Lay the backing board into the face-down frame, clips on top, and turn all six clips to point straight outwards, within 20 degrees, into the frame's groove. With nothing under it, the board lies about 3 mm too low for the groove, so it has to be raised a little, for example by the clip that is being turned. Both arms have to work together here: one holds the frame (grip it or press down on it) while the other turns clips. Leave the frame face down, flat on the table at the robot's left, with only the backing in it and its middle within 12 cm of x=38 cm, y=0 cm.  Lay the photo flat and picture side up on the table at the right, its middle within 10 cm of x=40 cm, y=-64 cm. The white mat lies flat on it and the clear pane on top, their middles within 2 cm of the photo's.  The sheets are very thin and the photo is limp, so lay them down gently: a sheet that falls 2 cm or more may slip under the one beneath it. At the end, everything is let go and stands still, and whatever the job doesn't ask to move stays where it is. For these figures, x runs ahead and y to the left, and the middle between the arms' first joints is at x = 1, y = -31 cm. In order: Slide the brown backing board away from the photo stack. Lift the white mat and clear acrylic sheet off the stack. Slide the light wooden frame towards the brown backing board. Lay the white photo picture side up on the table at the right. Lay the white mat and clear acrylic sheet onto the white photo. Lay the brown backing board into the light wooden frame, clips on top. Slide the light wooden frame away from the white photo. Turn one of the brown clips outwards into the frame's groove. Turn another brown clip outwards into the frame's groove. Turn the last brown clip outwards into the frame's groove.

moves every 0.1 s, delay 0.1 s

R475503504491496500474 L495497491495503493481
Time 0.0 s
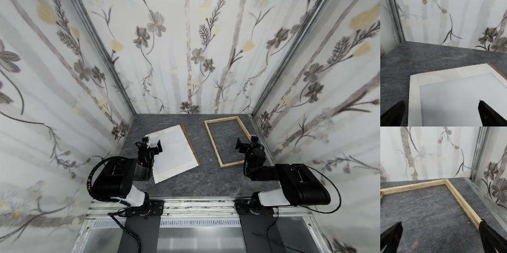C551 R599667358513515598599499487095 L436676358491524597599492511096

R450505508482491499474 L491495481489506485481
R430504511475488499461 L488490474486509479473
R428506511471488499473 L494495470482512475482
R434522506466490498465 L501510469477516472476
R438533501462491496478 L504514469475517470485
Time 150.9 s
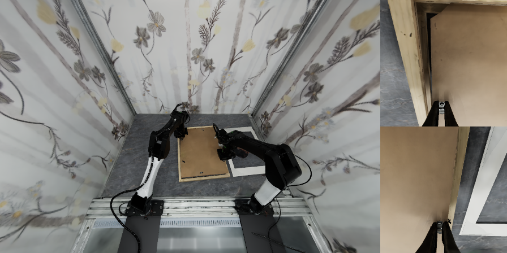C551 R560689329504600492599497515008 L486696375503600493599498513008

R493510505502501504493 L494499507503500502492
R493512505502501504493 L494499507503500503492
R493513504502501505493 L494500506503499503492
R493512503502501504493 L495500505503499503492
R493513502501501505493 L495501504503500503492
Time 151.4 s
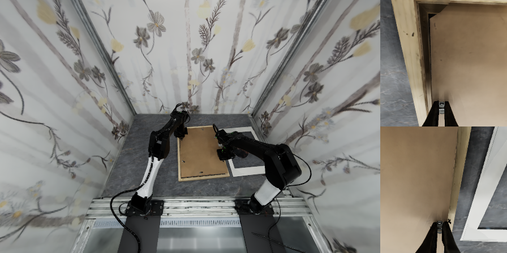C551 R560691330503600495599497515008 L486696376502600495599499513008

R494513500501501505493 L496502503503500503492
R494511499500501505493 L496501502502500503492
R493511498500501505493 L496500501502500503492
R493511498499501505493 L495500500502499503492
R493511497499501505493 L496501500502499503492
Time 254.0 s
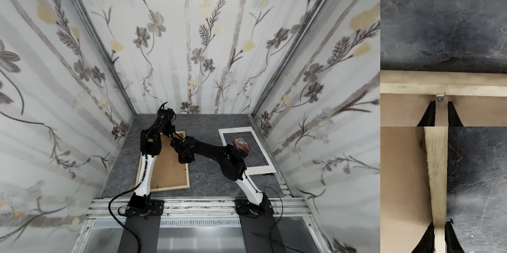C551 R497697327500600499599500510014 L462697382500600493599501514017

L495483502503500501500
L492478498503500501500
L481479482
L469476470503501500500
L458473464505501499500
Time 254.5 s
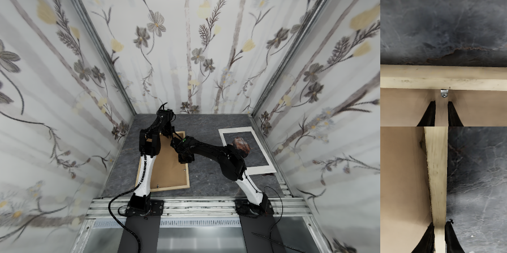C551 R497697327500600499599500510014 L459697377499600491599502512017

L453475470509501498500
L452483476509500498500
L453491478508500499500
L453497482507500500500
L451500483506499500500
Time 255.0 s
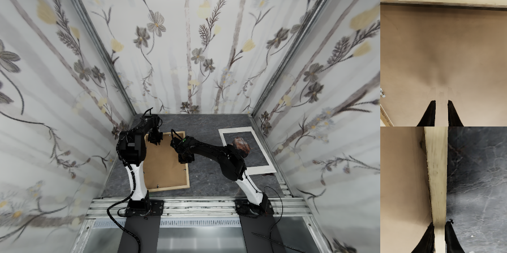C551 R497697327500600499599500510014 L440692360501600492599500514017

L450501485506498500500
L448501485506498501500
L465498493505499501500
L482494501505501501500
L495491506505502501500
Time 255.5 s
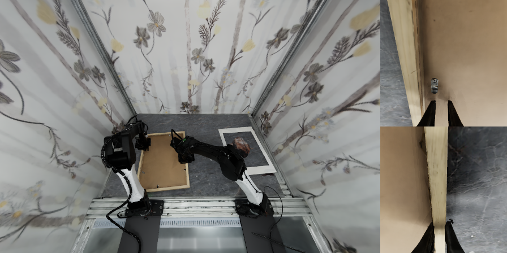C551 R497697327500600499599500510014 L421696351502600493598500520017

L501491505504502501500
L502491503503501500500
L502491503
L502492502
L502495502
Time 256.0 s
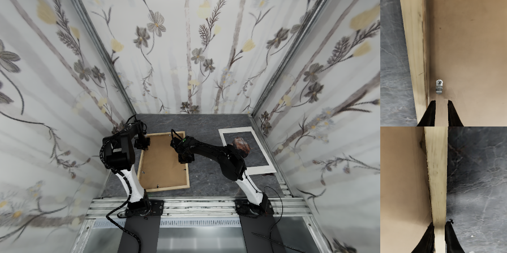C551 R497697327500600499599500510014 L420695352501600496598500518017

L502497501
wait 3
L500500506
L499501510
L499501511
L500506511
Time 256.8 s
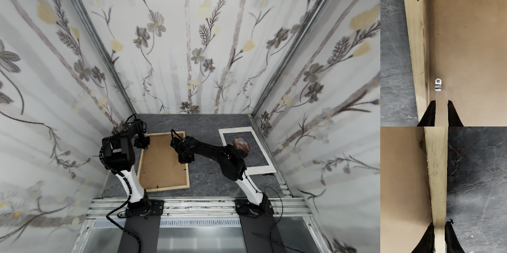C551 R497697327500600499599500510014 L420693354501600499598500518017

L501512507
L501516504496500499500
L501518501496500499500
L500517501497499499500
L500517501
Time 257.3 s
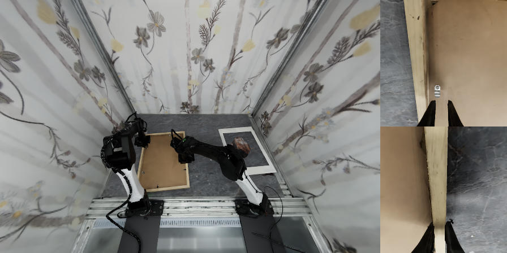C551 R497697327500600499599500510014 L421693356500600499599500517017

L500517500
L500516500
L500516499
L501516498497499499500
L501516498497499499500
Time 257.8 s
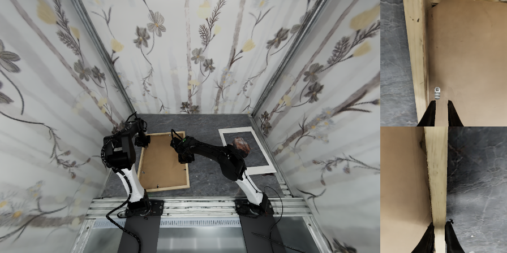C551 R497697327500600499599500510014 L420694357500600500599500517017

L501516498497499499500
L501514497497499499500
L500509497
L500503498
L500503498
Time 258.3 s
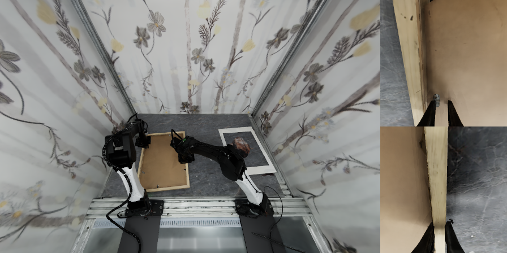C551 R497697327500600499599500510014 L421697357501600498599499517017

L500503498
L500503498
L500503498
L500503498
L500503498
L500503498
L500503498
L500503498
L500503498
L500503498
L500503498
L500503498
L500503498
L500503498
L500503498499500500484
L500503498499500500484
L501503498
L501504498
L501504498
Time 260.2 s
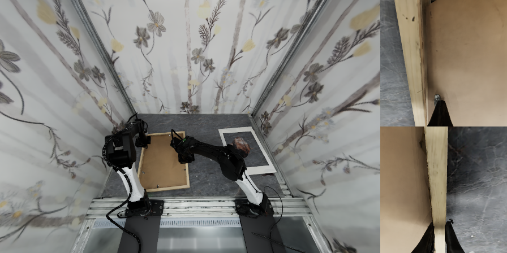C551 R497697327500600499599500510014 L420697357500600498599500517000

L501503498
L501503498
L501504498
L501504498
L501504498
L500500500500500500500
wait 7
L500500500500500500516
L500500500500500500516
L499500500500500501512
L494500499
L494500499
L494500499
L494495499
L493490498
L491490496499501503500
L490489494500503503500
L490489493500505503500
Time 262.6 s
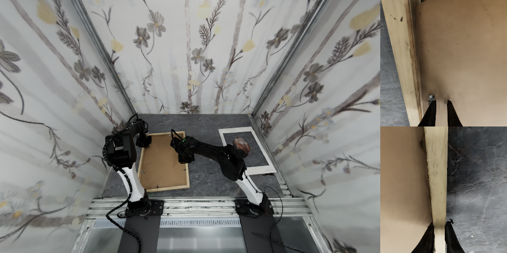C551 R497697327500600499599500510014 L422697357503600498599498516015

L490489493500505503500
L490489493500503503500
L491489493500502503500
L491489493
L491489493
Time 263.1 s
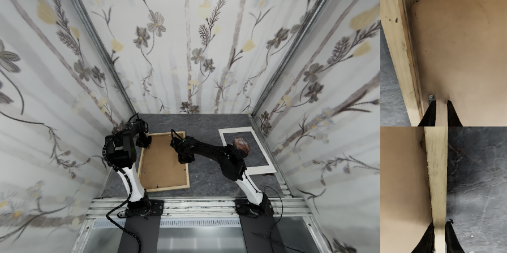C551 R497697327500600499599500510014 L422697357503600498599498512015

L491489493
L492489495
L494489499
L497490504503500502500
L499491506503500501500
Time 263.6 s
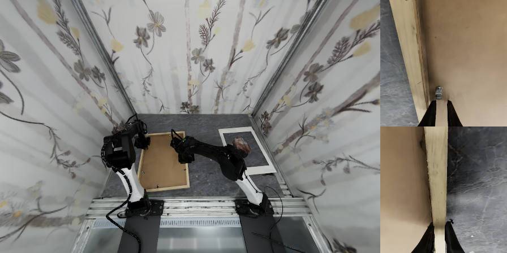C551 R497697327500600499599500510014 L420696354501600495599500512015

L500494506
L500497505
L500498505
L500498506
L500498505
L500499504
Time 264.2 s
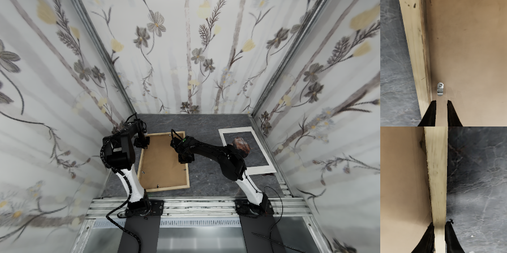C551 R497697327500600499599500510014 L419694355500600497599500512015

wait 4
L501502500
L501502500
L501502500
L501502499
L501502499
L500503504
L500503508
L499504510
L499507506
L500512501
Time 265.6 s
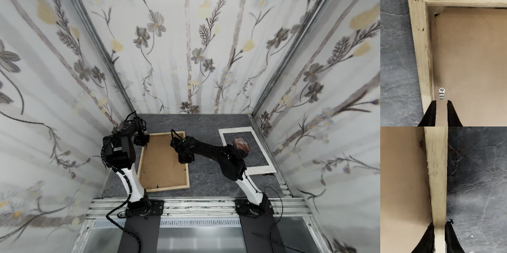C551 R497697327500600499599500510014 L419692358499600500599501512015

L501514499
L501515499
L501516499
L501514499
L501512499
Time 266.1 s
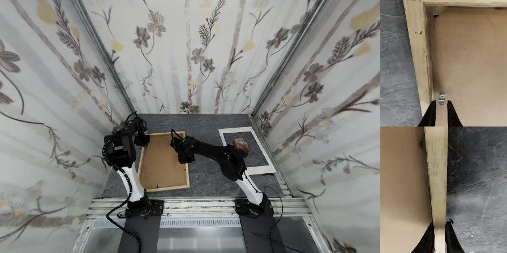C551 R497697327500600499599500510014 L419694359500600499599500512015

L501511498
L501511497
L501511497
L501511497
L501510496
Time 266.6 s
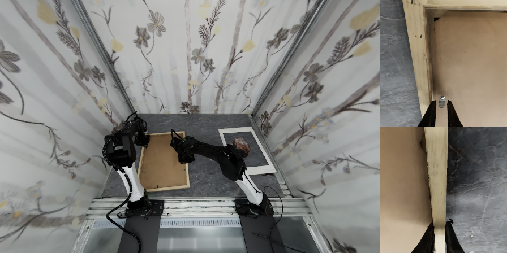C551 R497697327500600499599500510014 L418695359500600499599500512015

L502507496
L502504497
L501501498
hold
hold
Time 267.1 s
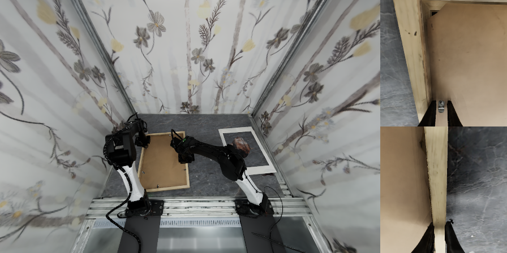C551 R497697327500600499599500510014 L419697359500600498599500512015

hold
L500501500
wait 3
L500507500
L500508500
L500508500
L500508500
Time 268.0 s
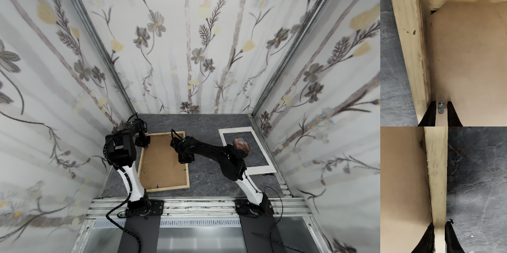C551 R497697327500600499599500510014 L419698358500600498599500512015

L500508500500500500485
L500507500500500500485
L500508499500500500492
L500507499500500500492
L500507499500500500492
L500507499
L500506499
L500505499
L500504499
L500500500
hold
L500499500
L500498500
L500497500
L499496500
L499495499
L499494500
L500494500
L500494500
L500494500
L500494500
L500494500
L500494500
L500494500
L500494500
L500494500
L500494500500500500514
L500494500500500500507
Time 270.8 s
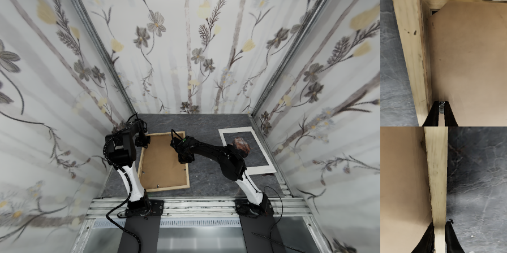C551 R497697327500600499599500510014 L419698358500600498599500513009

L500494500500500500505
L500494500
L500494501
L500494502
L499495503
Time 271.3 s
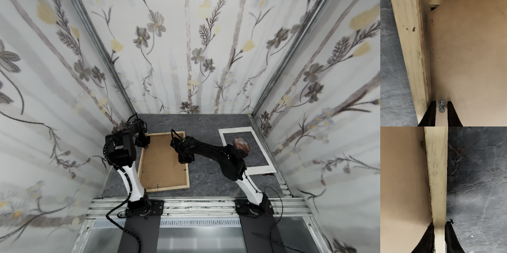C551 R497697327500600499599500510014 L419698358501600497599500513015

L499497505502503500500
L499499506502506500500
L499502506501509500500
L499504505501511500500
L499506504501509500500
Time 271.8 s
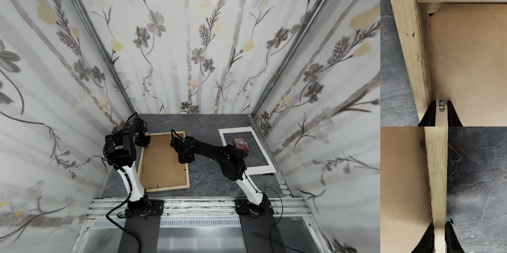C551 R497697327500600499599500510014 L419697359500600498600500509015

L500509502500507500500
L500510501499504500485
L500512501499503500485
L500512500
L500511501
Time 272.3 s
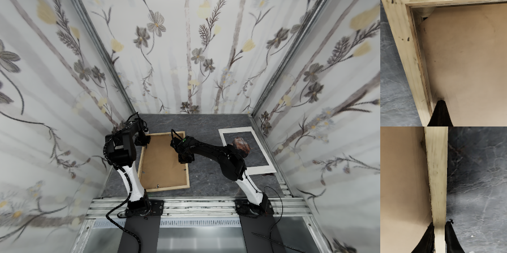C551 R497697327500600499599500510014 L419697359500600498600500504000

L500511501
L499511501
L499511500
L499512501
L500512501
L500511501
L500500500500500500500
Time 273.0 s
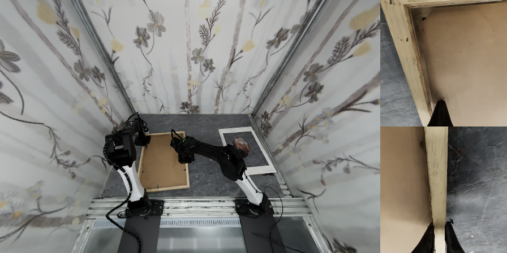C551 R497697327500600499599500510014 L419697359500600498600500503000

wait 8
L500500500
L500500500500500500514
L500500500500500500514
L500500500500500500511
hold
hold
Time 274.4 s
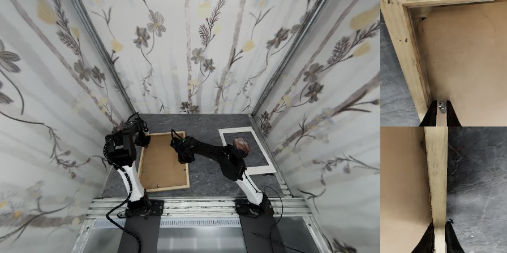C551 R497697327500600499599500510014 L419697359500600498600500503013

hold
L500502500
L500504499
L500507499
L501508497
L501509495
L501509495
L501508495
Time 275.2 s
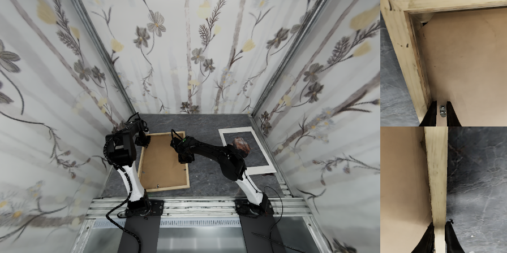C551 R497697327500600499599500510014 L418698360500600500600500503013

L501509495
L501509495498500500486
L501510495498500500486
L501509495498500500493
L500510494498500500493
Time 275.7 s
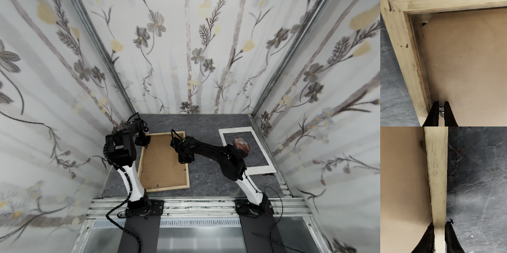C551 R497697327500600499599500510014 L419698360500600500600500503008

L500509494498500500493
L500509495
L501509495
L500508495
L500508495
L500500500500500500493
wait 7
L501497499500508500493
L503493499500516500493
L503493499500529500493
L502494499500539500493
L502494499500532500493
L501494499500521500493
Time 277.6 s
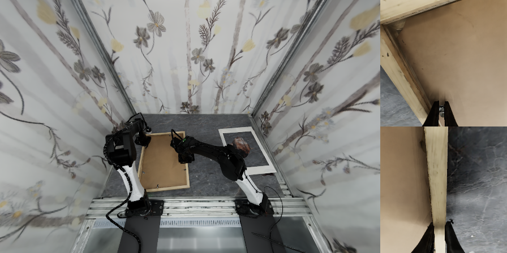C551 R497697327500600499599500510014 L419698360501600500598499478008

L501494499500512500493
L501494499500506499493
L501494499500504499493
L501494499
L502494500
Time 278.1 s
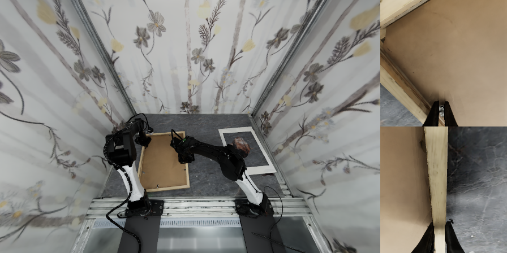C551 R497697327500600499599500510014 L419698360501600500594499465008

L501494501
L501494501
L501494501
L502495500
L502496500
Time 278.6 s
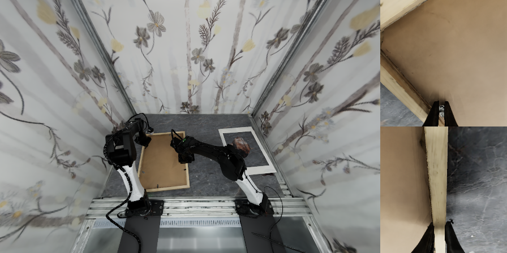C551 R497697327500600499599500510014 L419697360501600500593499464008

L501496500
L501497500
L501497500
L502497500
L501497500
L501497500
L501497500
L502498500
L502498500
L501498500
L501498500
L501498500
L501498500
L501498500
L501498500500507500493
L501498500500515500493
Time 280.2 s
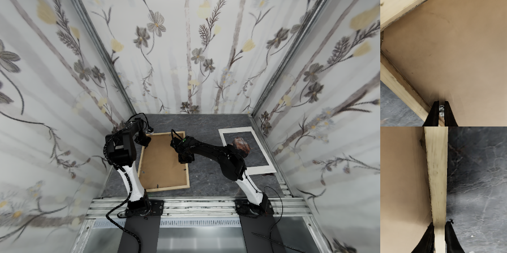C551 R497697327500600499599500510014 L419697360501600500593499464008

L501499500500522500493
L500499500500526500493
L500499500500528500493
L500498501500529500493
L501501500500529500493
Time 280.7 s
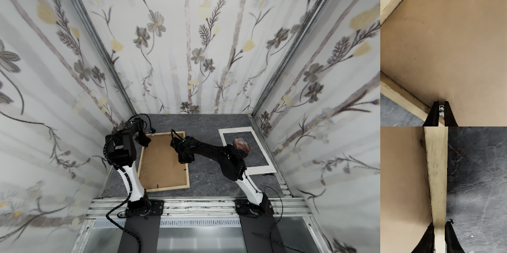C551 R497697327500600499599500510014 L419697360501600500582499443008

L501503500500528500493
L501503500500528500493
L500503500500527499493
L500503500500527499493
L501503500500527499493
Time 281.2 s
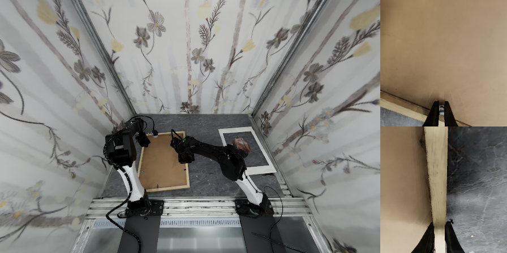C551 R497697327500600499599500510014 L419697360502600499561499421008

L502503500500527499493
L502503500500526499493
L501503500500526499493
L501503500500526499493
L502503500500526499493
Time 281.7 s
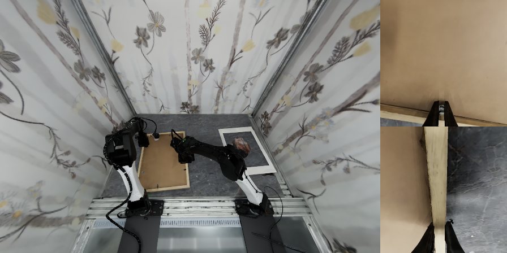C551 R497697327500600499599500510014 L419697360502600499535498406008

L502503500500526499493
L502503500500519499493
L501503500500512499493
L501503500499507499493
L501503501499504499493
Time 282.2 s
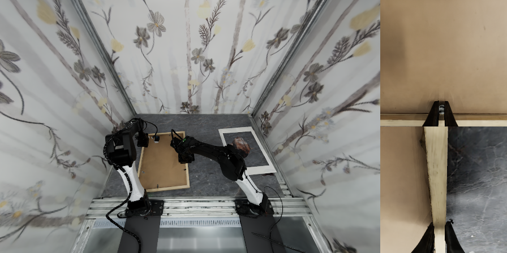C551 R497697327500600499599500510014 L419697359502600499513498401008

L502503501
L501503501
L501503501
L501503501
L501503501500500499514
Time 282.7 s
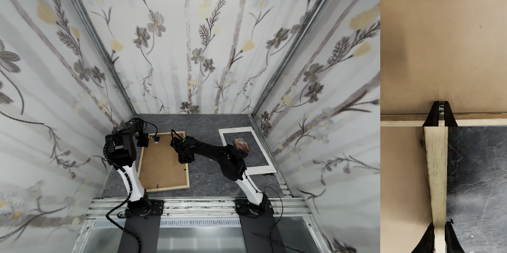C551 R497697327500600499599500510014 L419697359502600499510498401008

L501503501500500499510
L501504500499499500507
L495506499499499504500
L492507498499499505500
L492507498499499505500
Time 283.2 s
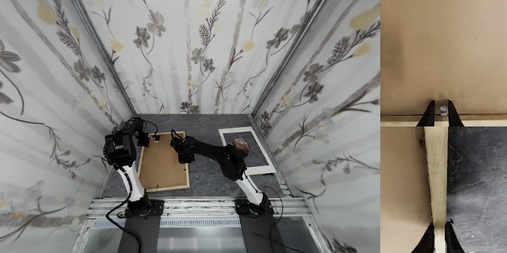C551 R497697327500600499599500510014 L421695360507600499510499401018

L492507498499499505500
L494500497499500504500
L496493497498499502500
L499488494498495501500
L501482492499492501500
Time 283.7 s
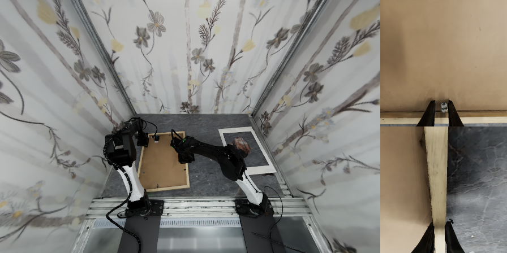C551 R497697327500600499599500510014 L420696360503600499510499401018

L505482483499477501500
L508480474500463502500
L513482464500451502500
L515485463501444502500
L514489466502440502500
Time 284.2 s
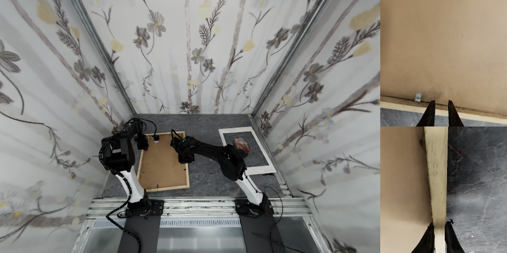C551 R497697327500600499599500510014 L422692350503600496544495410018

L512492468502437503500
L510494469502436503500
L508495469502436503500
L505497469502436503500
L503499469502435503500
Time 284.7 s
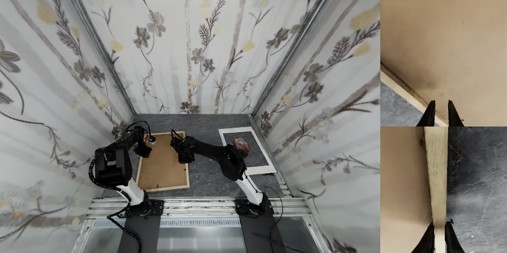C551 R497697327500600499599500510014 L427690334502600495593496463018

L501501469503435502500
L498503469503435502500
L497503469502435502500
L495504470502435502500
L495505469502435502500
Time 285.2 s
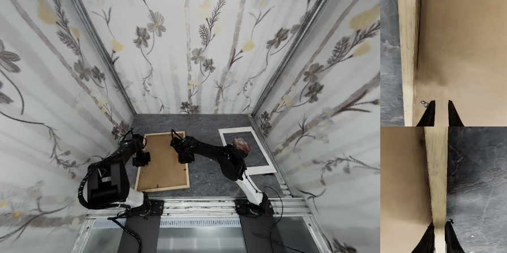C551 R497697327500600499599500510014 L429692320502600496593500537018

L495506468502435502500
L496503479502453502500
L496501491501471501500
L497500499501485501500
L497500500500492501500
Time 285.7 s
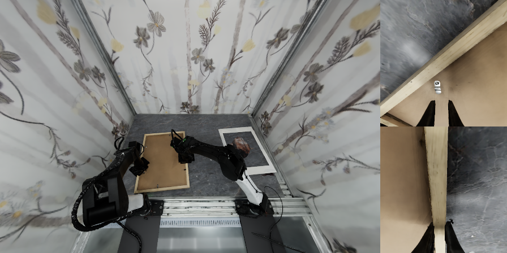C551 R497697327500600499599500510014 L428693310502600497557501582018

L498500499500495501500
L498500499500497501500
L498501499
L498500499
hold
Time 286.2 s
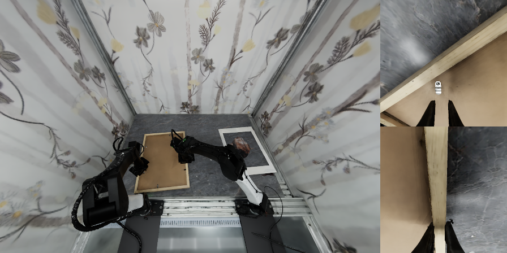C551 R497697327500600499599500510014 L428693311501600498552501585018

hold
hold
hold
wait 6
L495501502
L490502504
